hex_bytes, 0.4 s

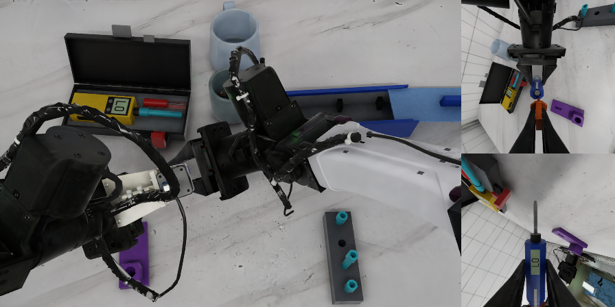R -83 603 292, -82 57 1, 31 47 -83, 28. L -121 526 229, 35 75 56, 32 46 -83, 8. Camera 703, -1 88 47, 100 1 0

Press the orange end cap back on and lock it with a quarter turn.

800800800800800800C1B8047FB800800800800FCA
